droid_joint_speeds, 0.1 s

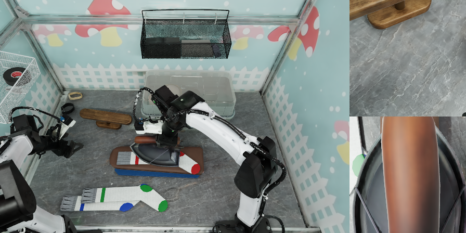R joints 40 104 102 -72 -14 -42, 279 -17 206, 5 35 -94, 99 -12 0, 27. L joints 22 91 59 -36 35 54, 358 349 116, 51 -41 -76, -62 -79 1, 90. Camera -114 -30 871, 61 -6 -79, -7 -100 2

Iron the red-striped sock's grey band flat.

[-0.32, -0.37, -0.44, 0.01, -0.03, -0.23, 1.00, 0.00, 0.00, 0.00, 0.00, 0.00, 0.00, 0.05]
